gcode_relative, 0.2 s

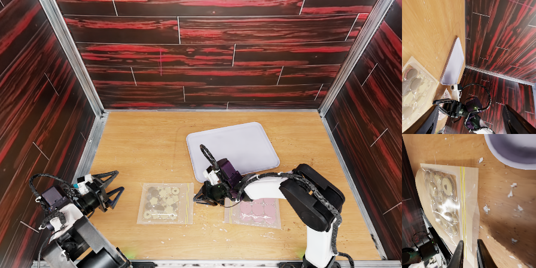R 245 65 35, -1 75 -66, -1 -66 -75, 14. L 256 339 159, 77 -61 -20, 28 3 96, 74. Camera -126 52 899, 63 0 -78, 0 -100 0

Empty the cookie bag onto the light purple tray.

T1 G91 G1 X-0.8 Y4.4 Z-4.9 A0.0 B0.0 C0.0 S13.5
T2 G91 G1 X0.0 Y0.0 Z0.0 A0.0 B0.0 C0.0 S74.7
